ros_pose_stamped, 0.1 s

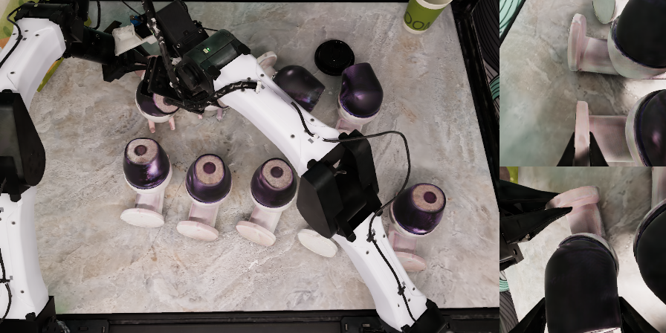R 424 114 110, 23 47 -85, -9 -86 -50, 69. L 528 161 65, 19 -68 -71, -98 -19 -8, 12. Camera -1 -21 828, 37 -3 -93, -1 -100 2
right_pose: {position: {x: 0.4241, y: 0.1138, z: 0.1101}, orientation: {x: -0.960, y: 0.073, z: -0.099, w: 0.251}}
right_gripper: {position: 0.0687}
left_pose: {position: {x: 0.5280, y: 0.1609, z: 0.0648}, orientation: {x: 0.703, y: -0.599, z: 0.319, w: 0.213}}
left_gripper: {position: 0.0120}

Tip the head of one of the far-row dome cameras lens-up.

right_pose: {position: {x: 0.4224, y: 0.1126, z: 0.1101}, orientation: {x: -0.960, y: 0.062, z: -0.092, w: 0.256}}
right_gripper: {position: 0.0478}
left_pose: {position: {x: 0.5252, y: 0.1599, z: 0.0646}, orientation: {x: 0.705, y: -0.598, z: 0.313, w: 0.218}}
left_gripper: {position: 0.0000}
